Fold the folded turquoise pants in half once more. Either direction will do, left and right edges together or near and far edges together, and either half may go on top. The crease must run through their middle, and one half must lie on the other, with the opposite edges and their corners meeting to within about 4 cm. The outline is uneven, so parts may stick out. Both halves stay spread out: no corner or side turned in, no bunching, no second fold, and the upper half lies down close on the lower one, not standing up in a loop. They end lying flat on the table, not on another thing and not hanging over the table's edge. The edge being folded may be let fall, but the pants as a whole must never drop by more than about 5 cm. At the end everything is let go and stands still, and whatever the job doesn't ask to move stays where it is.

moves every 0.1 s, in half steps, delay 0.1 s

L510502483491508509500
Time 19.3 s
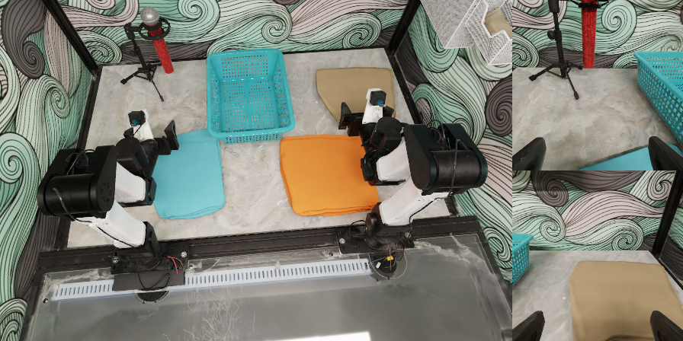C562 R578677398493510599600500507090 L429680383504516599600494497091

L519502466482516520500
L527504450475524528492
L531516445469528533492
L529546440457530534491
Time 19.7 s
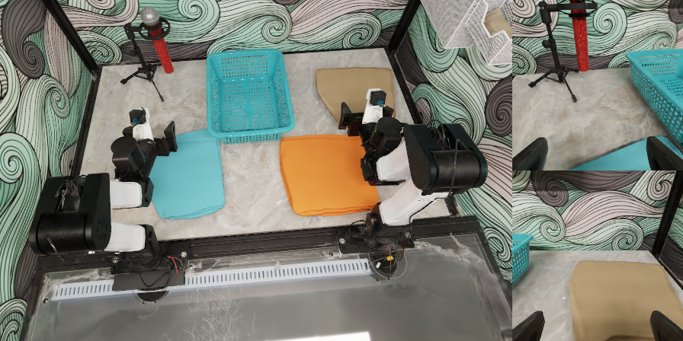C562 R578677398493510599600500507090 L432674379508518598600502491085

L530562436451530536495
L528558436451530536493
L528546436455532536500
L528540434457532536494
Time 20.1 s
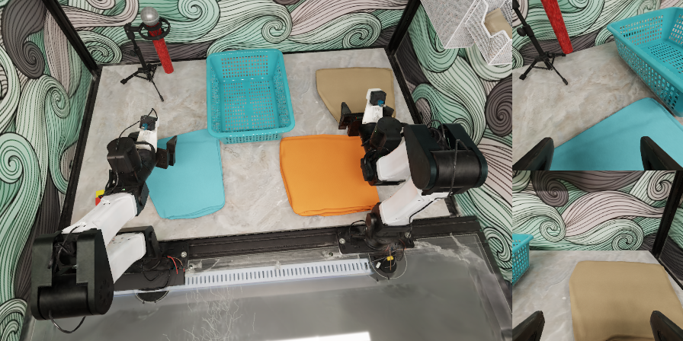C562 R578677398493510599600500507090 L436678370516537592596516477076

L530538432457532536500
L528536430459532536493
L527534428459532536495
L519532427460530539493
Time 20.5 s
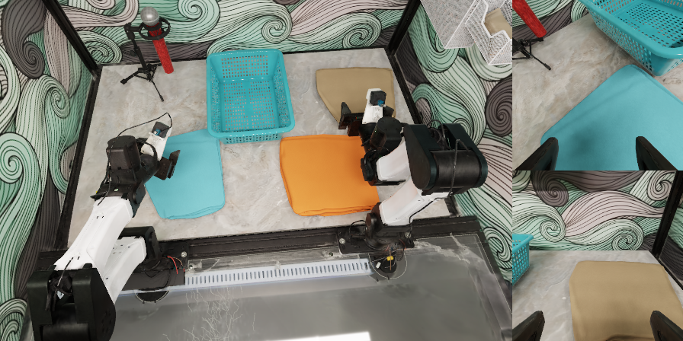C562 R578677398493510599600500507090 L440681361521555581588526459068

L515530427462530539500
L511528427464528539494
L509526424464528539500
L507524426466526539493
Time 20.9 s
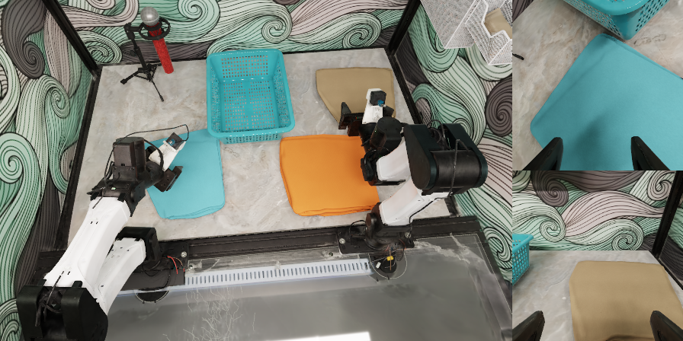C562 R578677398493510599600500507090 L444686350521573565572532439059

L505522426466526539495
L500522428468524539493
L496522427468524539500
L494524427468522539494
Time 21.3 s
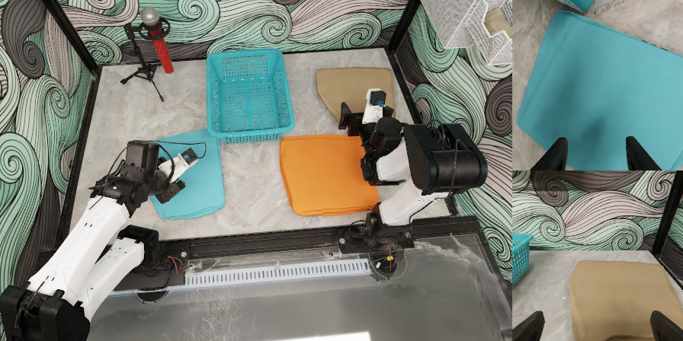C562 R578677398493510599600500507090 L447688341518584552558534426051

L492524427468522539500
L492524427468522539500
L490522429469520537500
L486518432471514536500
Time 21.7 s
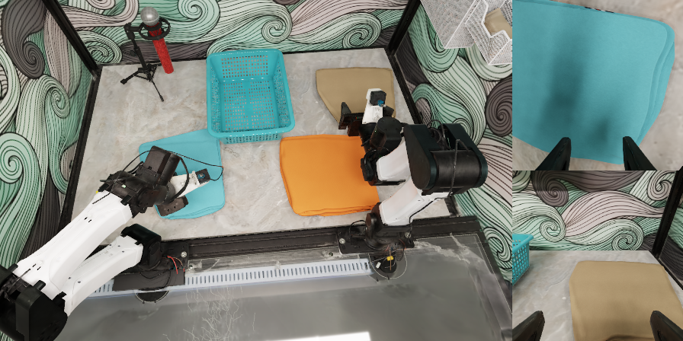C562 R578677398493510599600500507090 L450694329508594533534529411047

L485514442475510532500
L484510450481506528500
L485502469488502519500
L486500475491500515500
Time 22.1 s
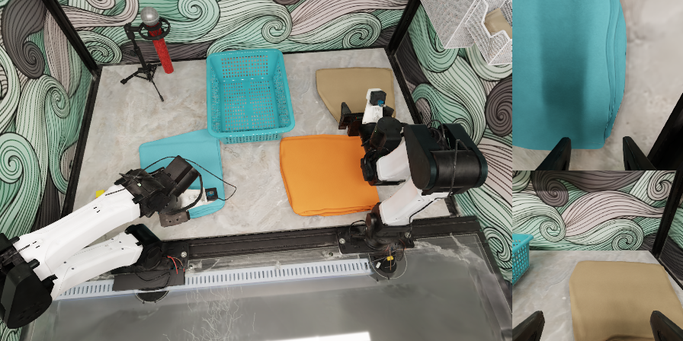C562 R578677398493510599600500507090 L450697321498597523522523405047

L488500479491498513500
L490500477491500515500
L490500477491502513500
L490498479493502513500
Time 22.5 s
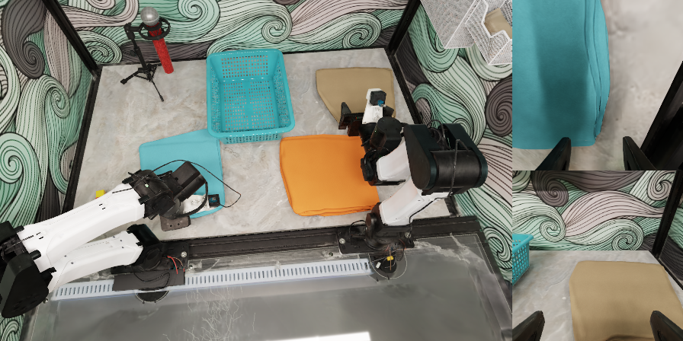C562 R578677398493510599600500507090 L450698318494598519519520404047

L490498481493502513500
L490500479491502513500
L489496485493498511500
L489494491497498508500
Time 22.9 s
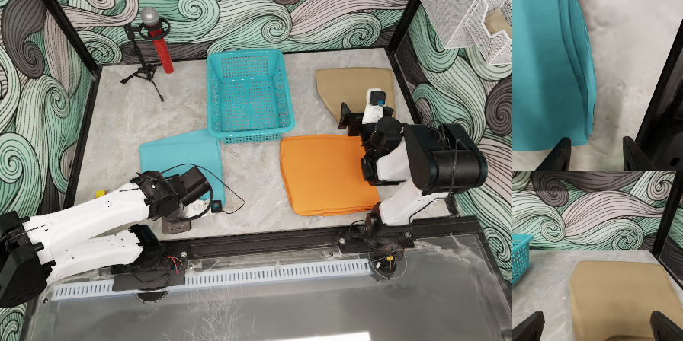C562 R578677398493510599600500507090 L450700316490598516515517403047

L488492495497496506500
L488490495499496506500
L488492495497498506500
L490492495497498506500
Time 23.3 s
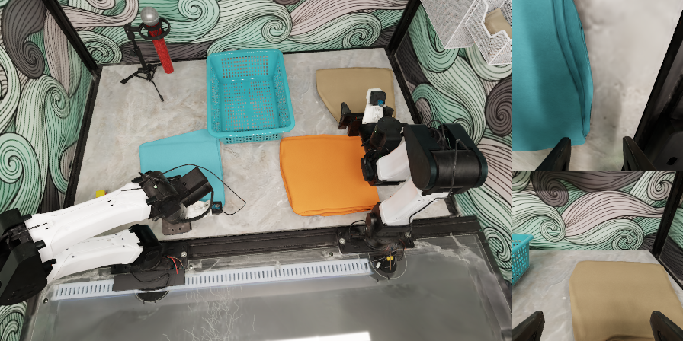C562 R578677398493510599600500507090 L450700315489598515515517403047

L490492497
L494494497
L496498498
hold
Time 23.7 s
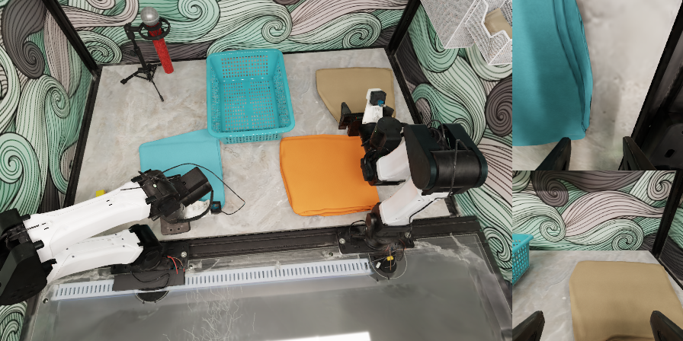C562 R578677398493510599600500507090 L449699315488598514515516402047

hold
hold
hold
L503502506
L507504511
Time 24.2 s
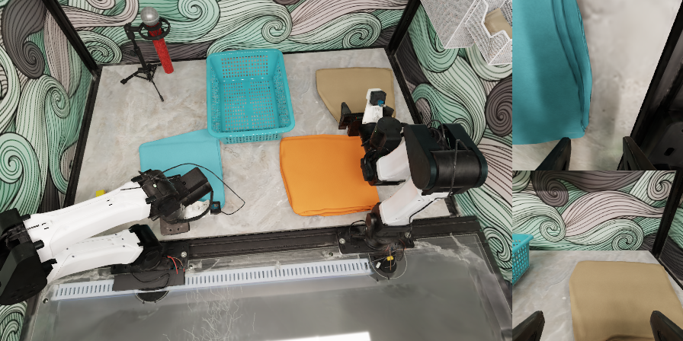C562 R578677398493510599600500507090 L449699314487598514515516403047

L511506515
L516506520
L518504524505502494500
L520504524505502494500
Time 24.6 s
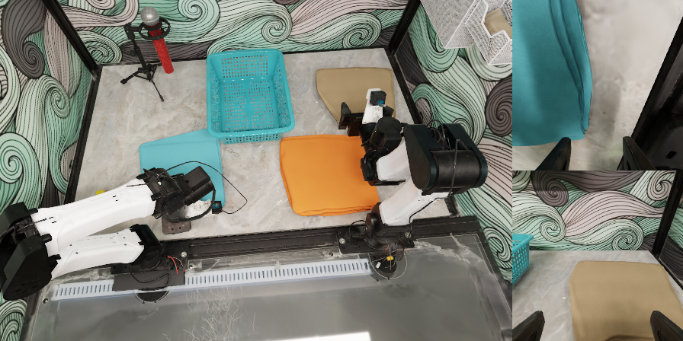C562 R578677398493510599600500507090 L449700315485598512516515402047

L520504524505502494500
L520506524504504496500
L520506526504504496500
L518506524504504496500
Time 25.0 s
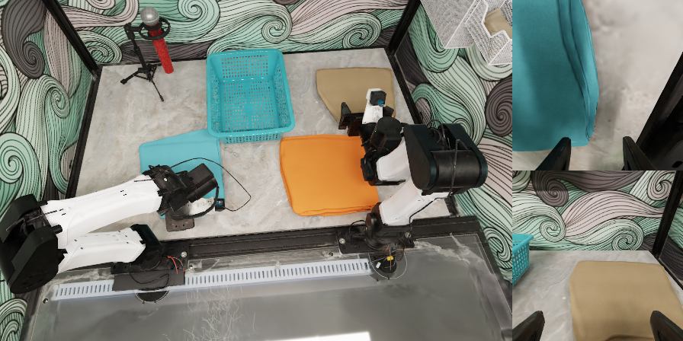C562 R578677398493510599600500507090 L451701317484598512516514402047

L514508519505504494500
L511512515505504494500
L509514511502502496500
L505520507
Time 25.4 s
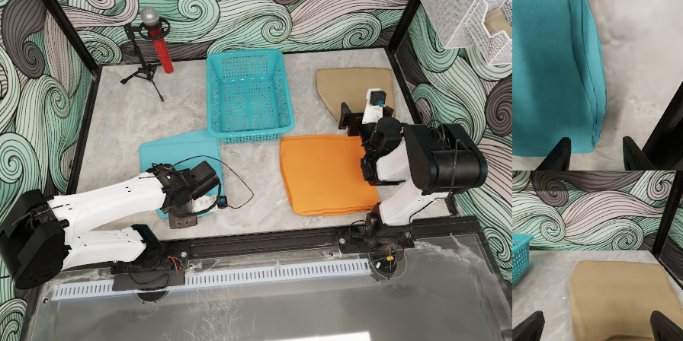C562 R578677398493510599600500507090 L453702319486598513516516403047

L502524502
L500524500
L498526500
L498528500
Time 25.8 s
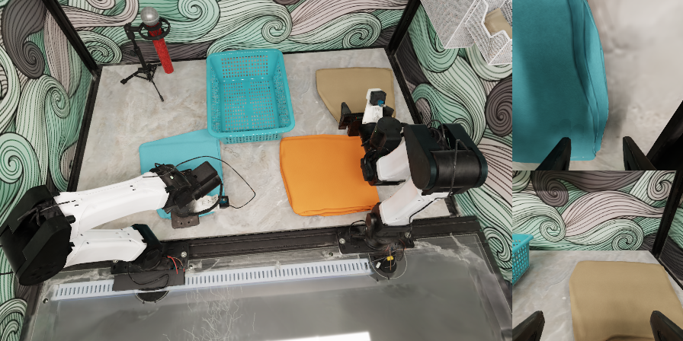C562 R578677398493510599600500507090 L453704320486598513516516403047

L498526500
L496526500
L498526500
L496526500
